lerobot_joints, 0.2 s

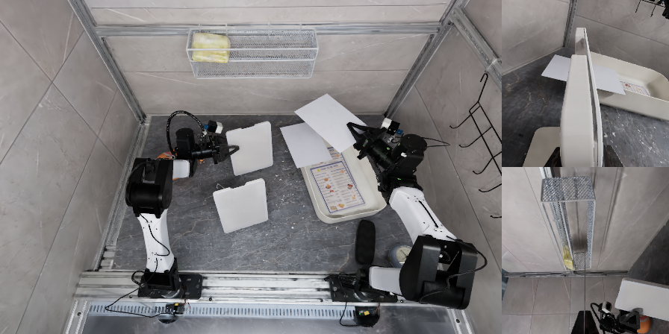R joints -9 78 47 29 -43 90, 418 -255 318, 83 56 -1, -2 0 -100, 0. L joints -4 123 66 42 70 -2, 470 115 147, 27 -96 -8, -91 -29 29, 32. Camera -104 28 932, 52 3 -85, 2 -100 -2
{"right_j1.pos": -8.8, "right_j2.pos": 77.8, "right_j3.pos": 47.5, "right_j4.pos": 29.3, "right_j5.pos": -43.1, "right_j6.pos": 90.0, "right_grip.pos": 0, "left_j1.pos": -3.7, "left_j2.pos": 123.5, "left_j3.pos": 66.0, "left_j4.pos": 42.2, "left_j5.pos": 69.9, "left_j6.pos": -2.2, "left_grip.pos": 34}

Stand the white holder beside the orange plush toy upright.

{"right_j1.pos": -8.8, "right_j2.pos": 77.8, "right_j3.pos": 47.5, "right_j4.pos": 29.3, "right_j5.pos": -43.1, "right_j6.pos": 90.0, "right_grip.pos": 0, "left_j1.pos": -3.6, "left_j2.pos": 123.5, "left_j3.pos": 64.4, "left_j4.pos": 46.1, "left_j5.pos": 68.9, "left_j6.pos": -4.3, "left_grip.pos": 34}
